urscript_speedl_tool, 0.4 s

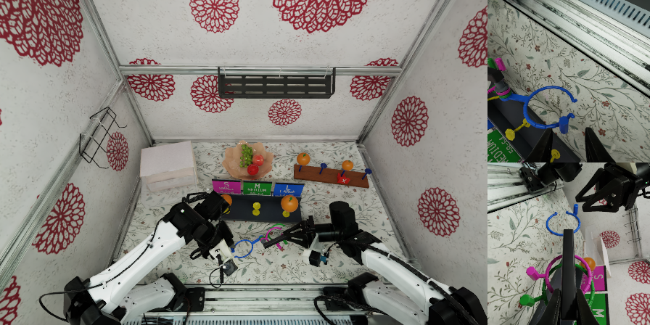R 152 732 279, -96 28 3, -24 -87 43, 14. L -48 721 232, 43 90 -5, -78 34 -53, 32. Camera 894, 0 78 63, 100 0 0

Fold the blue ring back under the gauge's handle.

speedl(in_tool([0.000, 0.000, 0.000, 0.00, 0.00, 0.00]), a=5) # right
rq_move(255) # right
speedl(in_tool([-0.001, 0.003, 0.025, 0.01, -0.01, -0.02]), a=5) # left
rq_move(166) # left
